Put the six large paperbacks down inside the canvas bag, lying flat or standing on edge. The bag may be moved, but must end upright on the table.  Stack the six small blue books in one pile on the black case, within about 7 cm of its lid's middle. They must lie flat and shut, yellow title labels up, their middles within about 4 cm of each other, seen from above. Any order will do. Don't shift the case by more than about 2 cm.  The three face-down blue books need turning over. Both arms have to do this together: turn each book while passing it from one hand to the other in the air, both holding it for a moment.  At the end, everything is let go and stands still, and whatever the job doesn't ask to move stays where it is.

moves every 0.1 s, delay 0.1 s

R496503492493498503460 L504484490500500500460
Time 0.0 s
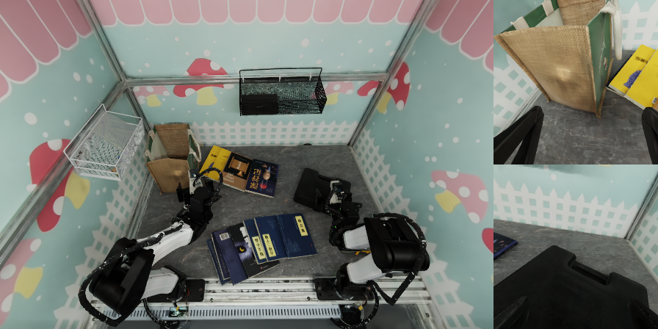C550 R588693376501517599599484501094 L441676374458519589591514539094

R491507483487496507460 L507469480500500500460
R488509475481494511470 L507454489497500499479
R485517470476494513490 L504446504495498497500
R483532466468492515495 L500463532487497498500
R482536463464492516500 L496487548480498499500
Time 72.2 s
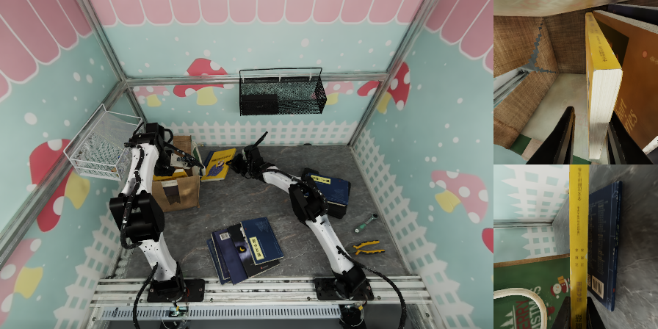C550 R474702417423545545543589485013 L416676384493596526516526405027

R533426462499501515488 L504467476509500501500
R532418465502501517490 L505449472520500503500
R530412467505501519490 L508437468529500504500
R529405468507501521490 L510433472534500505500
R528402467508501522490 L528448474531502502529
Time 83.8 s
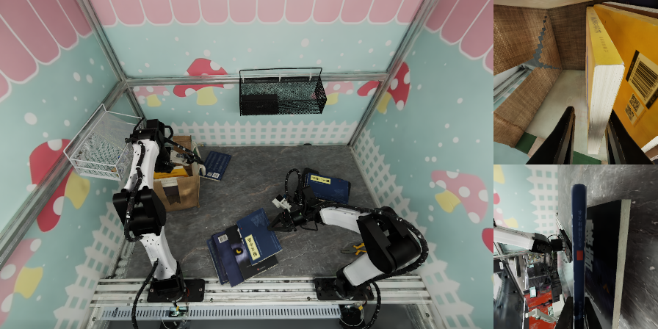C550 R521696331410538479537592511009 L414675388490596525517526405027

R518427513502514503492 L505486479497501499500
R522439519502525504492 L506460476511501501500
R524454525502534505492 L507440472523501504500
R526470529502540506492 L508427468533501505500
R526477535503544506492 L508421474539500507500
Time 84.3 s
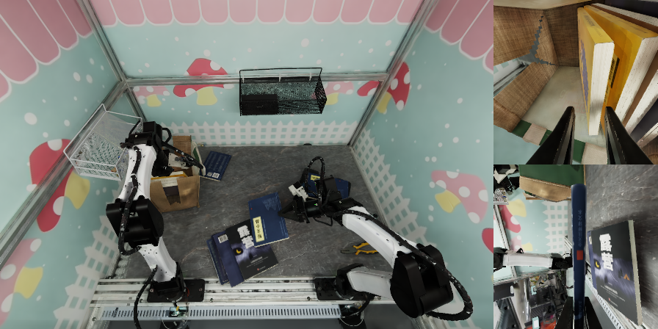C550 R530678336408539505540592502009 L416668379489594532517534407027

R526475542506546507492 L504447489528500505500
R526469546510548507492 L501476503515500503500
R529466547513549508492 L498499512504499501500
R532464546514550507492 L497511510
R536465544514550508492 L498509506
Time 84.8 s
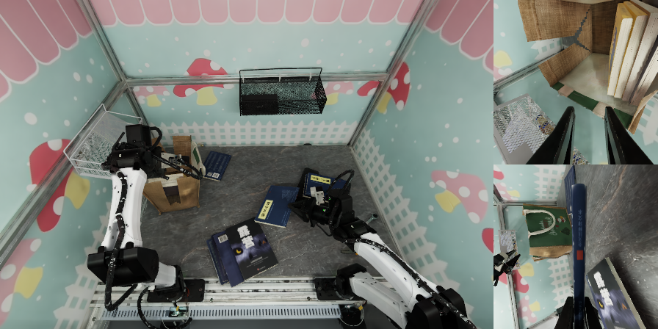C550 R540678347425541552536591479009 L418649373486579559513561422027

R541464543515552508492 L498505504
R547465539516553508492 L498503503
R552465536517554508492 L499503502
R557465532518555508492 L499502501
R559466530519555508492
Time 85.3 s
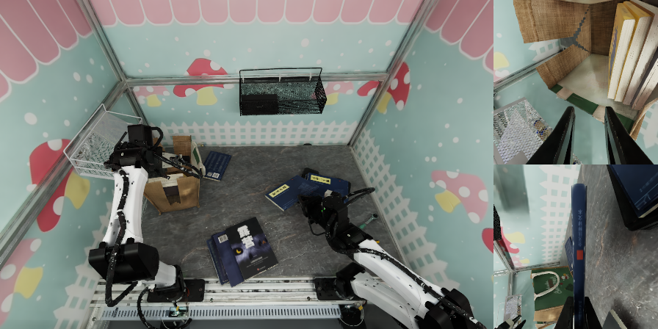C550 R552679357467540585524591466009 L417651374485580558514560421027

R560468527519555508492
R561469523519555508492
R560475521520552509492
R559479520521548509492
R549488518521535509492
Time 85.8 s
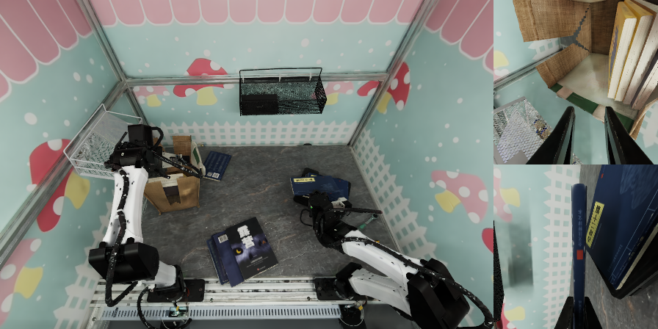C550 R572684365523536591508592462009 L417651374485580558514560421027

R541497516521524509492
R525491511520514509492
R512484507517508507492
R505477505514505505492
R504476504513505505492
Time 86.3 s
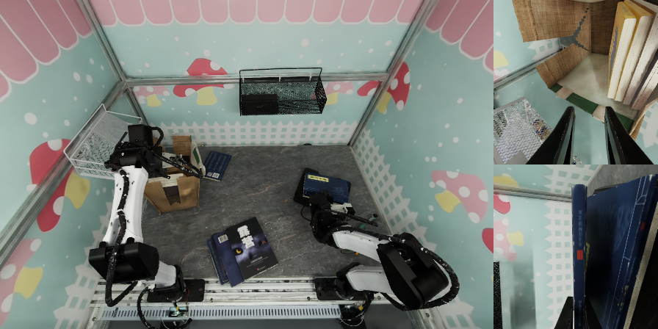C550 R583690369541530586497595469009 L417651374485580558514560421027

R505478503511504504492
R505480503511504504492
R504482502509504503492
R502485502508503503492
R501489501505501502492
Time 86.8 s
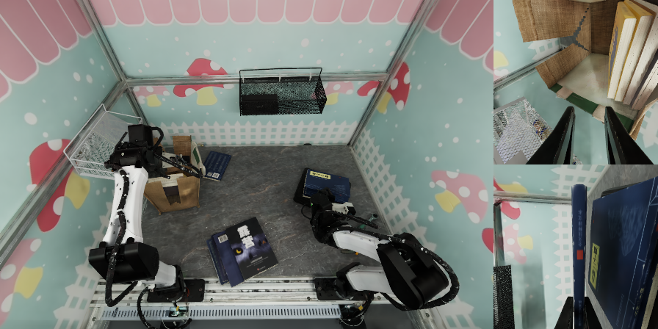C550 R584686370544525587495597475009 L417651374485580558514560421027

R499492501504500502492
R499495501
hold
hold
R499502500
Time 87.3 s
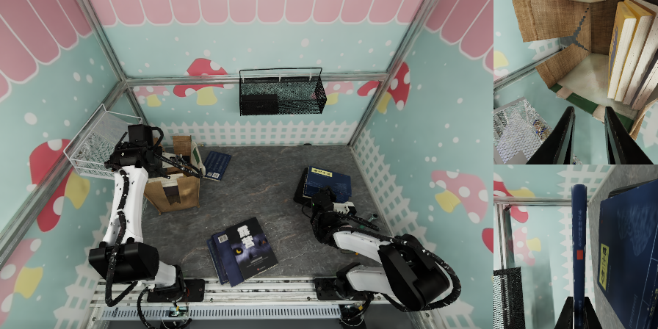C550 R584684370544521587492598480009 L417651374485580558514560421027

R499502500
R499502500
hold
R499502500
R499502500
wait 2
R501510502499501499492
R503519505
R505526507499503499492
R507527507499503499492
R504517506
R502509505504501501492
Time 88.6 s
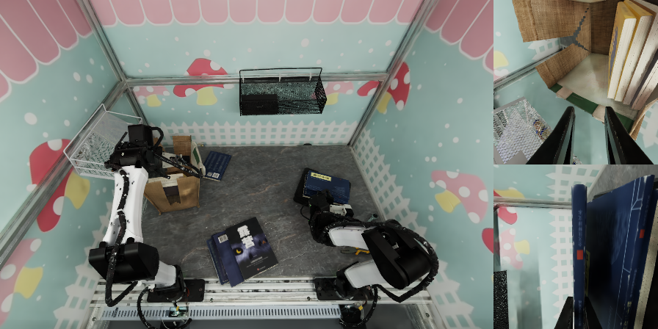C550 R585693371547524585494597476009 L417651374485580558514560421027

R500507502503501501532
R500507500502501500532
R496506491501501500524
R492507481
R489503474498501499520
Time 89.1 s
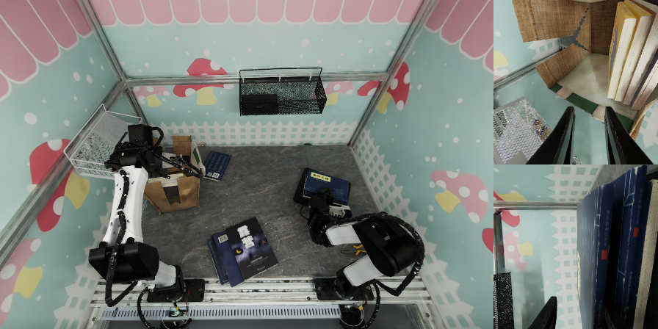C550 R585694371547521586492598481040 L417651374485580558514560421027

R488496472499501499520
R490480473498500498511
R492475472495499496500
R486483475492487492500
R477493479490475489500
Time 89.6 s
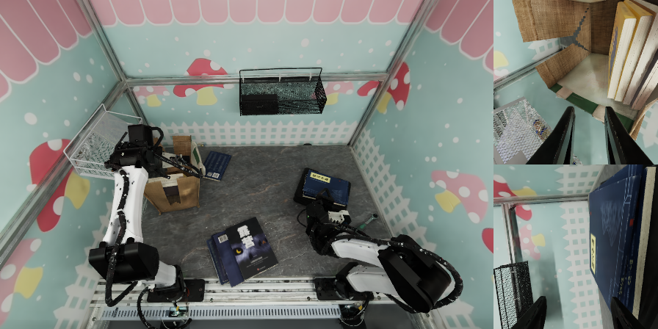C550 R578686363542517589488598487060 L417651374485580558514560421027

R469509484488464485500
R462520486486457483500
R456522488487453483500
R453521489489451483500
R451524486490449484500
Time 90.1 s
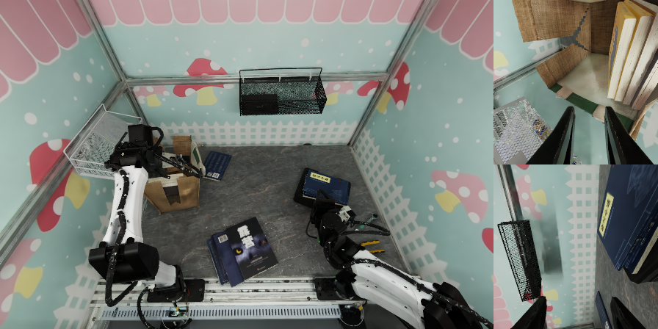C550 R568678357504516599499599484060 L417651374485580558514560421027

R448526483490447485500
R447529478490446486494
R446528474491445488494
R447527470493444490500
R448524468494443492500
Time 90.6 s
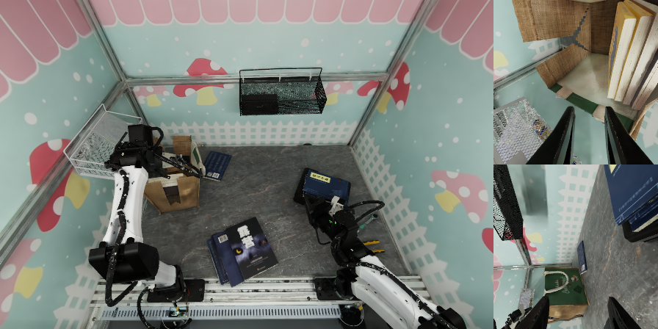C550 R556682353455525586521596483055 L417651374485580558514560421027

R450521465496443493500
R452513464499444496500
R456512463501445498500
R460511463502446499500
R463515462501447499500
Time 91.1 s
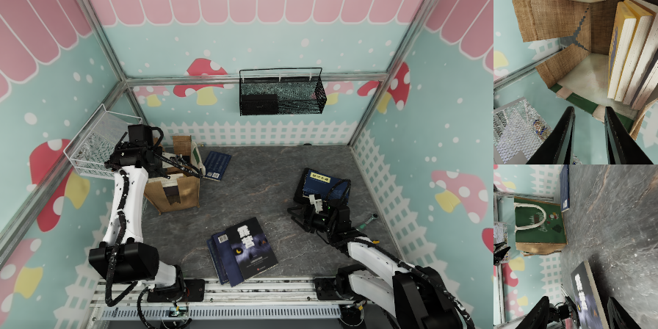C550 R540694344417538541538592491055 L417651374485580558514560421027

R466517461500447499500
R468526461500455500500
R471533460498464502500
R477539463498477502500
R481538472498486503500
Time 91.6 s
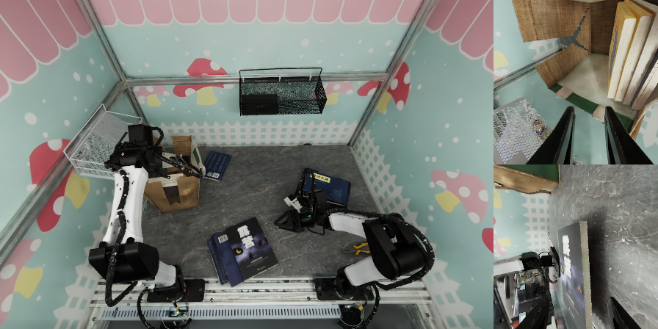C550 R528704335410542495541590512055 L417651374485580558514560421027

R488523484500492504500
R493510492500496504500
R496499497500497504500
R497499494498497503500
R498501491496497502500
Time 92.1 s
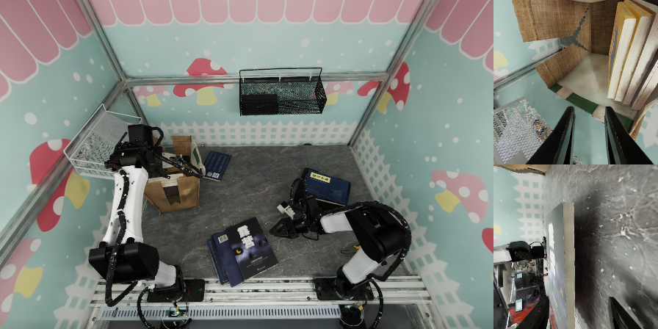C550 R524712332410542489539590518055 L417651374485580558514560421027

R499501491495497502500
R499502491495498501500
R500503492495498501500
R500502494497499500500
R501502496
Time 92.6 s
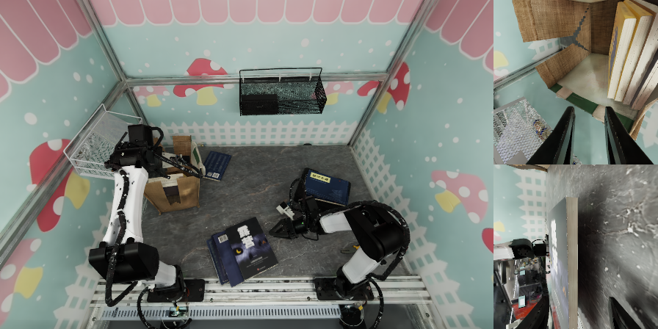C550 R524712330409539487537591517055 L417651374485580558514560421027

R501501497
hold
hold
hold
hold
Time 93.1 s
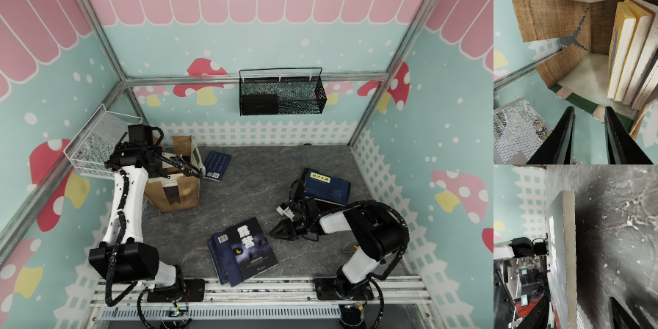C550 R524712329409539485537592515055 L417651374485580558514560421027

hold
R493501497500501500500
R487502493500503500500
R482502493501503500500
R480499500503504500500
R478495508503500501500
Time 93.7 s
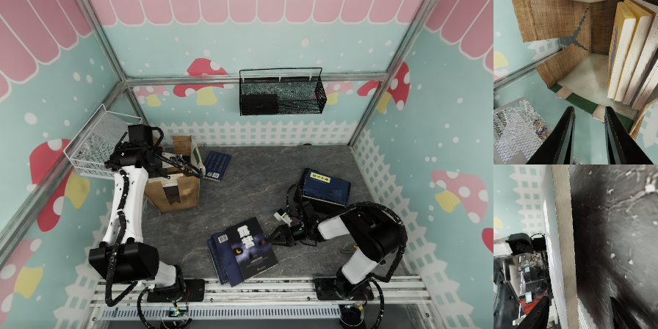C550 R521714323410540482538592511055 L417651374485580558514560421027

R478495508501495501500
R478497507498490501500
R478498503496487501500
R486499499496490501500
R495501496497493501500
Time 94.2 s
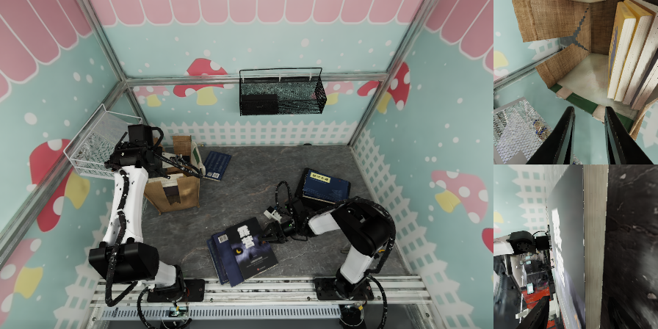C550 R512712324412538473536592513055 L417651374485580558514560421027

R502502498499497501460
R504501502501498501460
R502501504502499501465
R502503504501500499480
R503509505501502495483
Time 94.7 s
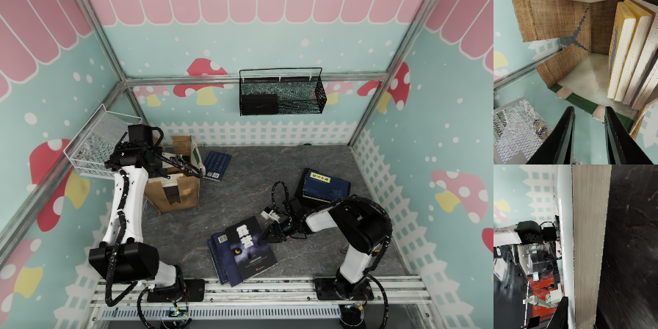C550 R511710322412532465529595513018 L417651374485580558514560421027

R504513506502503494484
R506504507502504493485
R508495507502504492485
R510482507502504492490
R512473508502504493487
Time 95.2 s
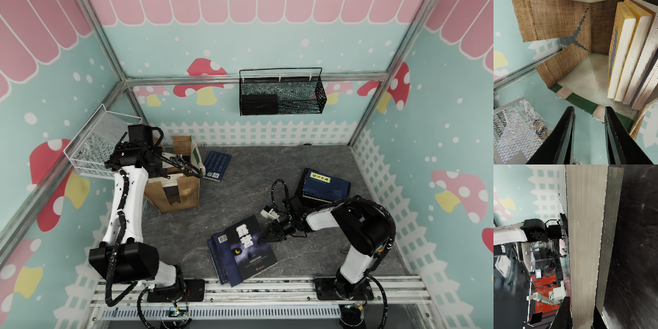C550 R511706322412531464528595513014 L417651374485580558514560421027

R513466510501505493488
R512455511500504496488
R506447520499506500489 L523495487505503499529
R501439528498508505490 L547491474511506497529
R495441542497513508490 L565484462516507496516
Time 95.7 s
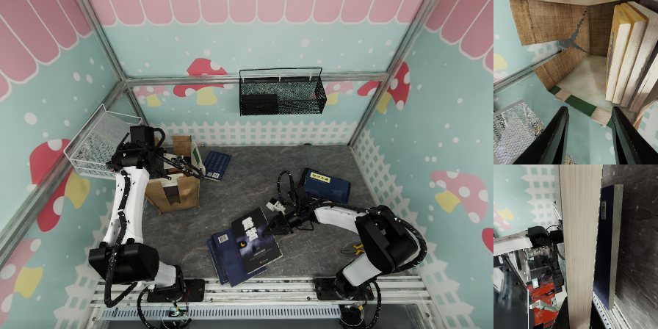C550 R516695327413539470538592509013 L421653373487581557512559420047

R491443551495517510490 L566469460523505494500
R488443558494520511490 L561465465525502493500
R486440564496521513490 L558471469524501492500
R484436569498522514490 L557476471522499492500
R484436571499522514490 L556476472522498491500
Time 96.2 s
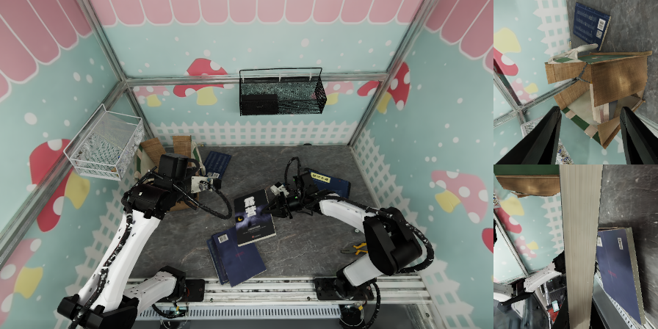C550 R514683344407534488536593488013 L453648354505568574500574432055

R484437572499522513490 L554473473523496490500
R486436571499523513490 L552471474524494489500
R487434572500523513490 L549475483525494487500
R488432572501524513490 L547480492527494485500
R492443554504518511490 L531491515525494485500
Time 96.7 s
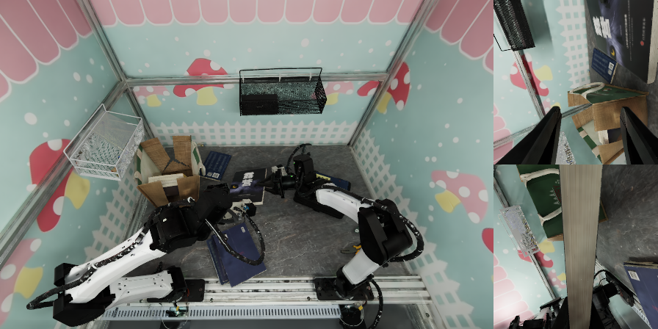C550 R509670367405529511524592468013 L483645339521549584495587451055

R496454534507511509490 L519495530523495485500
R499463518509505508490 L506486529518495486500
R499466513510503507490 L503473519514497486500
R498466512511502507490 L504466509511499487500
R498466511512501507490 L501471505508499489500
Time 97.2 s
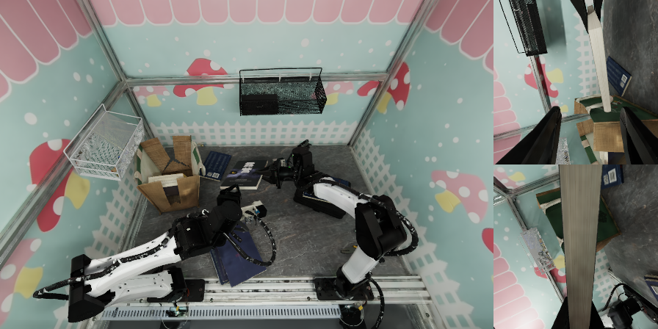C550 R508666375406528521518590460013 L490651345522533592500594466055

R498466510513500507490 L498478504506498492500
R498471509512500506490 L496482503505498493500
R499479505510500504490 L496485502504498494500
R499488502506499503490 L497491502502498496500
R499493500504499501490 L498496501
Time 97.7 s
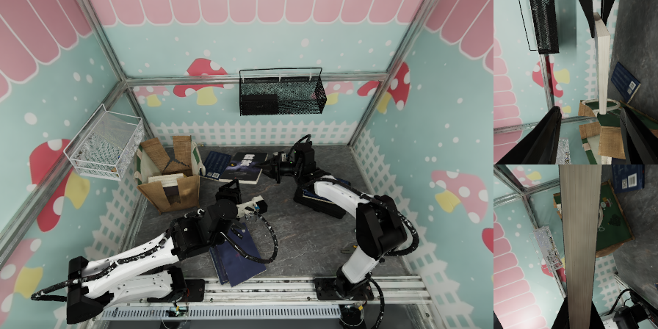C550 R507659378405521524513594468013 L490645346525526593508595471055

R499496499 L498500501
R500498499
hold
hold
hold
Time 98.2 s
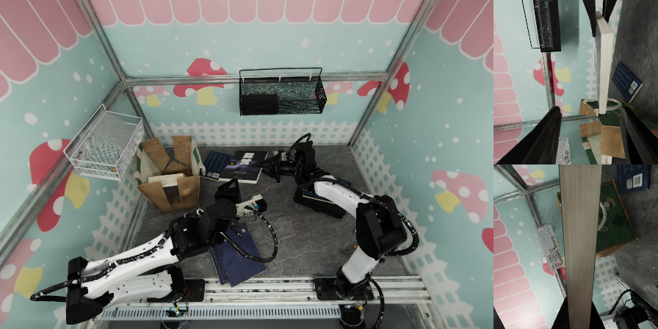C550 R507658378405520524512594469013 L490644346524525594509596472055

hold
hold
hold
hold
hold
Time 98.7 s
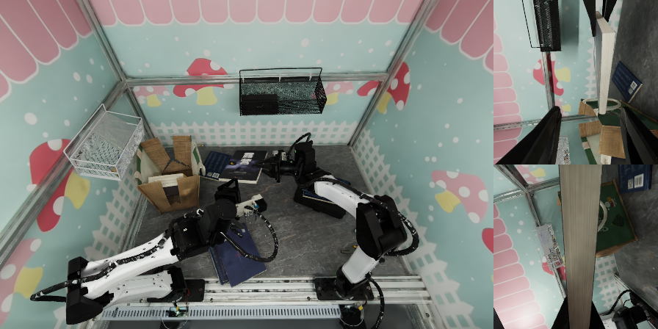C550 R507658378405520524512595471013 L490644346523525594509596472055

hold
hold
hold
hold
hold
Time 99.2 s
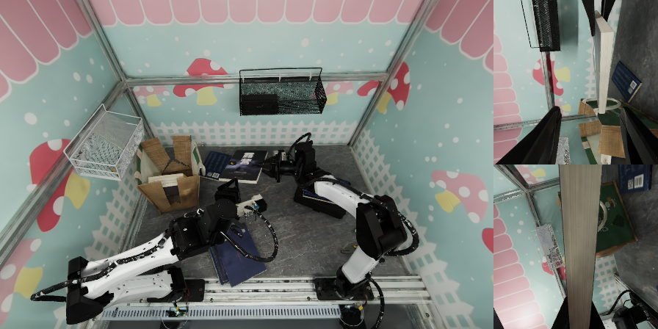C550 R507658378405520524512595471013 L490645346523526594509595472055

hold
L503508510
L505516520499499499500
L508524527
L512529528499502498500
L514525526499503498500
L515515525501504497500
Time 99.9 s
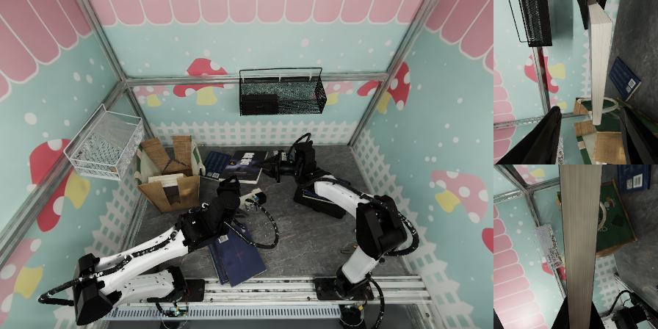C550 R507658378405520524512595470013 L489650354518528594510595470055

L515508523502505497500
L514505523502505498500
L512503515502505498460
L511499507502505498460
L509494501503505498462
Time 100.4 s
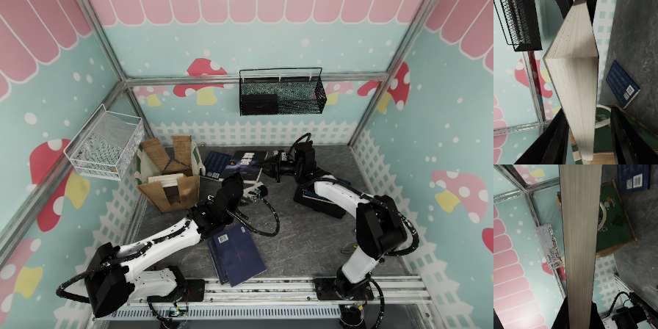C550 R507658378405520524513595470013 L491657364517530594511594468027

L508495499502504499484
L507497498502504499488
L507497498502504500488
L507498498502504500488
L506498498501504500490
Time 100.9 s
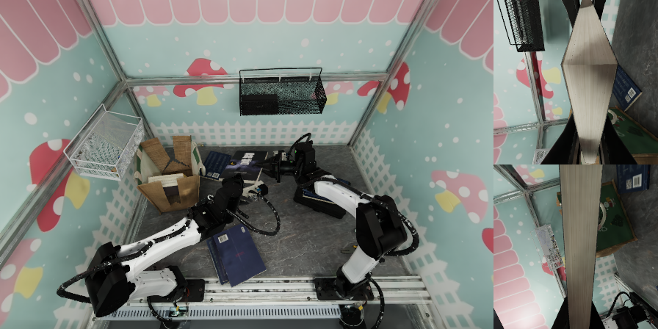C550 R507658378405520524512595470013 L491656365518528594512594469013

L505499499501503500490
R499501499500500500533 L505500499500503499490
R499502498499500500533 L505500498
R500503498499500500524 L504500498
R501507499497501499500 L498496501501498498490
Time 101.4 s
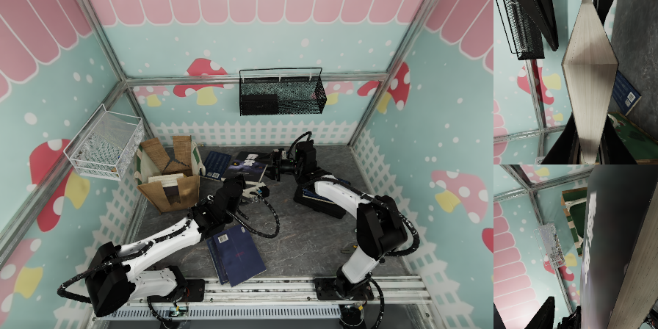C550 R507656379405518525511596473044 L494657364523529593509594468013

R501508499497501499500 L496496501501497498490
R501508499497501499500 L496496501501497498490
R519505495497501499500 L489497502501497498490
R537501490497501499500 L483497503501497498490
R542512475499495497510 L474478504499494497490
R538523465502489496510 L467457504497491496490
R517546450504480494506 L463438504495488494490
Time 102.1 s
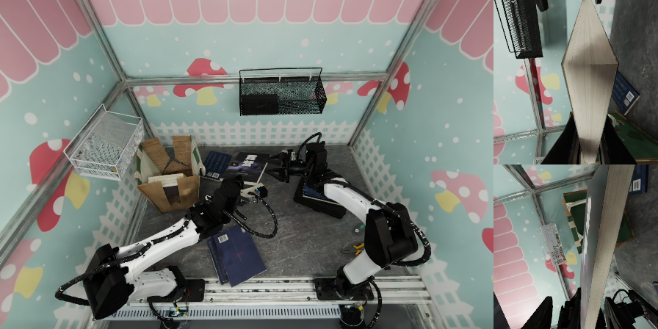C550 R517654375405518526511596474051 L491657365522531592509594466013

R502567440504475492500 L464422502496488491490
R495577435504471491500 L460422498495487490490
R493575432506470491500 L455433495492486492490
R494571433508470492500 L447453492488485494490
R495575432507470492500 L442471491485484495490
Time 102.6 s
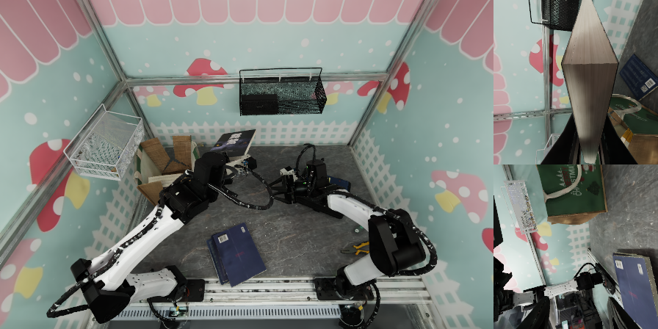C550 R519673355403525500525597491054 L478626366513531594525591466013

R497581431505471491500 L436492488483484495490
R498582430504471491500 L434503485482485495490
R496575440502477493500 L434507483483485494490
R494567452501482495500 L435504480485486492490
R492560467499490496500 L437499479488487491490
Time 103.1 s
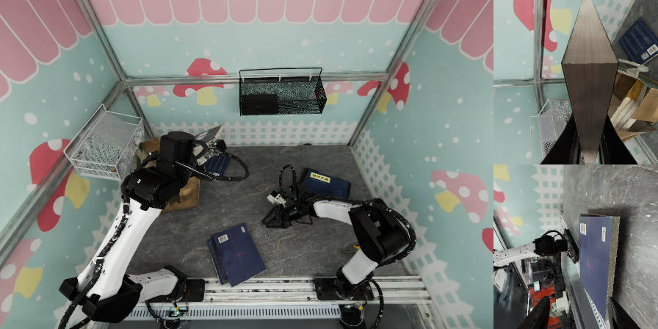C550 R516696334410534474532594512054 L456620365497545589538583459013

R489555479499495497500 L439497478489488491490
R493540489499498498500 L442496478490489491490
R497525495497500498500 L445496479490490491490
R500514498497501498500 L467500486492495493490
R502512495495501497500 L490504491493501496490
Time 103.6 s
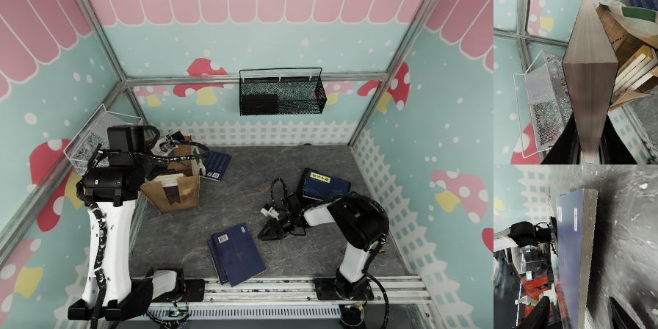C550 R512711326413536466531593519054 L424618358480558579558572462013

R504513493493501495500 L506505495496505497490
R505514492492501495500 L508501496498505498490
R506514491492501495500 L504496497
R505512492493501496500 L502495497
R503506495496500497500 L501495498
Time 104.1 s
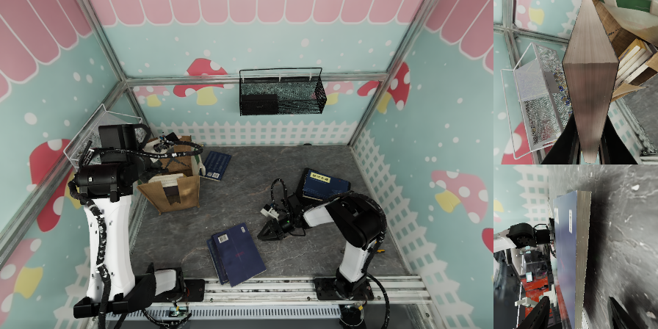C550 R512713326413536466532593517054 L424620357484563576560568457013

R501502498 L500497499
hold
hold
R499498502
R498498502
